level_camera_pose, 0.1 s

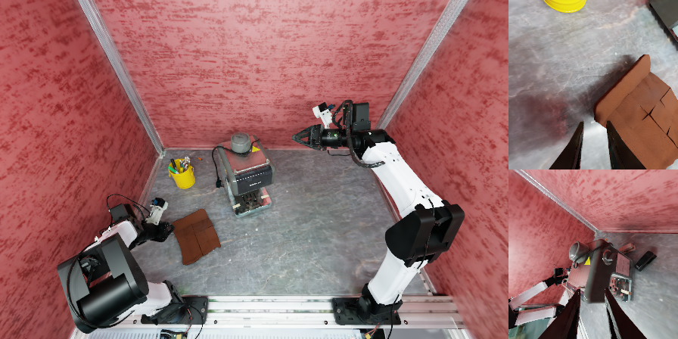R 153 454 513, -84 37 38, 53 71 47, 28. L -335 753 319, 25 84 48, 96 -15 -22, 28. Camera 798, 1 77 64, 100 -1 0
R538614378416537538553571547028 L416688330525584548596485478028

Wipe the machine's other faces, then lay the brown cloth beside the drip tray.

R541612381419538545558567547028 L421687330534581548593476474028
